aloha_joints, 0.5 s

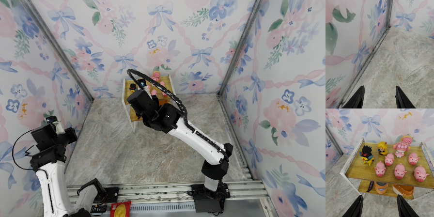R joints 59 102 127 -58 40 22, 327 17 425, 88 22 -43, 24 -97 -1, 48. L joints 30 49 59 -44 4 2, 253 432 281, 74 34 -58, 42 -91 1, 48. Camera -100 -71 892, 62 1 -78, -3 -100 -3
[0.515, 0.861, 1.032, -0.767, 0.071, 0.030, 0.53, 1.023, 1.774, 2.220, -1.006, 0.697, 0.388, 0.53]

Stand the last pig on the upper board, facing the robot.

done
